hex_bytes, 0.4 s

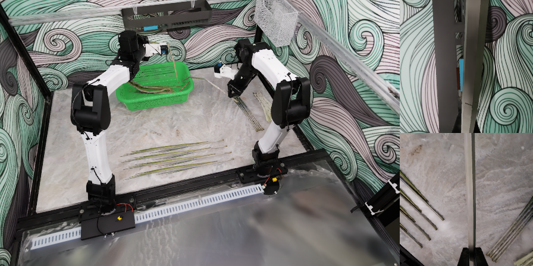R 130 728 844, -31 94 17, 52 1 86, 6. L -226 588 1031, 14 9 99, -2 100 -8, 3. Camera 929, 0 75 66, 100 0 0

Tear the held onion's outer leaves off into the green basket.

6A795E875780744A37F358579309116B966C883FEB
